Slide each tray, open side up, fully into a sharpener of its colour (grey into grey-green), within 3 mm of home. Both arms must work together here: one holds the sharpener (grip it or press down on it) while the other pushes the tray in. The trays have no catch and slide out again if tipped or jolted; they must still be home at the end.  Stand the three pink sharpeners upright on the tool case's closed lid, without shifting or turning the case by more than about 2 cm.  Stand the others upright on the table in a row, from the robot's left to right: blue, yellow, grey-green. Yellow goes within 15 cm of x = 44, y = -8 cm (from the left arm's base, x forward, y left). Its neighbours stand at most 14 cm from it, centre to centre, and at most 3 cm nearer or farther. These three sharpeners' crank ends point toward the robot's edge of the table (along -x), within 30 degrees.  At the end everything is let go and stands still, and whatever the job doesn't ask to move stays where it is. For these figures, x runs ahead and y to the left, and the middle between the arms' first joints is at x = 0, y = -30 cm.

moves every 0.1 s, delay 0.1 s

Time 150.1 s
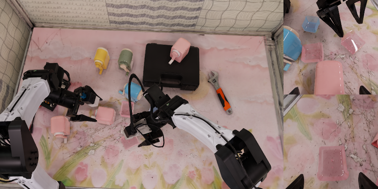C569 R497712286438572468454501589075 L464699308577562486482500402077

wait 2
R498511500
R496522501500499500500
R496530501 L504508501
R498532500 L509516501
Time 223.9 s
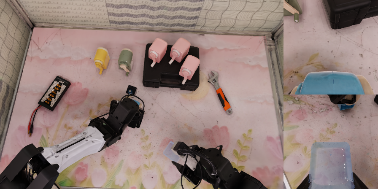C569 R535696267443571541559500581054 L494714316522575562594501466080

R507497492500503499490 L501491510505495498490
R505495492 L501493509505496499490
R505495493 L500494509505496499490
R505493492501502500490 L500497508504496499490
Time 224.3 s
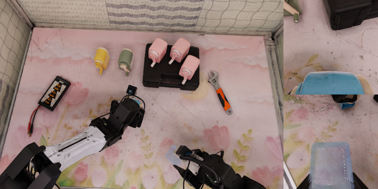C569 R536695264444572541560501580054 L495714317522574563594500467080

R504492493502502501490 L499497507504496499490
R503492496502502501490 L498496507504496499490
R502493499502502501490 L498494506504496499490
R502493501 L498493506503496500490
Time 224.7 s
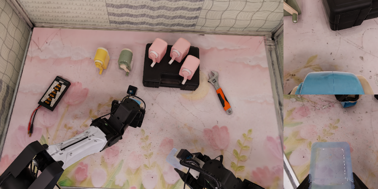C569 R536695262445572542561501579054 L495715317522574563594500467080

R501493501 L498493506503496500490
R501493500 L498494506503496500490
R500492500 L498494506503497500490
R500493500 L500494505502498499490
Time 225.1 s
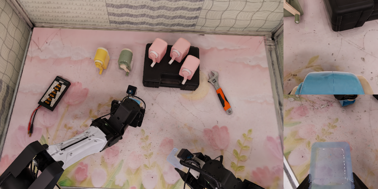C569 R537695262445572543561500579054 L494715318521573565595501469080

R499494500 L501495504
R499495501 L501495503
R499495501 L502496503
R499495501 L502496503
